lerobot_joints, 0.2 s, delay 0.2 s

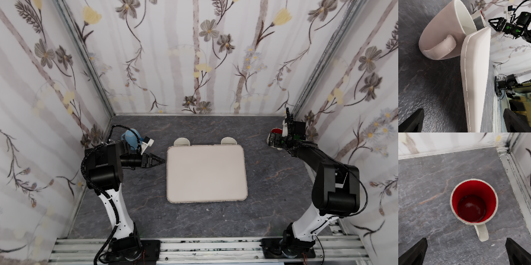R joints -8 99 64 -11 -1 2, 463 -368 119, 69 -9 -72, -16 -99 -3, 94. L joints 14 121 74 -60 72 46, 355 231 85, 11 -94 -31, -43 -33 84, 94. Camera -130 70 900, 63 -3 -77, -2 -100 2
{"right_j1.pos": -8.1, "right_j2.pos": 98.6, "right_j3.pos": 64.4, "right_j4.pos": -11.0, "right_j5.pos": -0.6, "right_j6.pos": 1.8, "right_grip.pos": 100, "left_j1.pos": 14.4, "left_j2.pos": 121.1, "left_j3.pos": 74.2, "left_j4.pos": -60.4, "left_j5.pos": 71.8, "left_j6.pos": 45.9, "left_grip.pos": 100}

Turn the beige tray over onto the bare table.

{"right_j1.pos": -9.3, "right_j2.pos": 101.9, "right_j3.pos": 67.8, "right_j4.pos": -11.8, "right_j5.pos": 0.4, "right_j6.pos": 0.1, "right_grip.pos": 100, "left_j1.pos": 14.6, "left_j2.pos": 127.3, "left_j3.pos": 79.0, "left_j4.pos": -73.3, "left_j5.pos": 77.3, "left_j6.pos": 54.6, "left_grip.pos": 100}
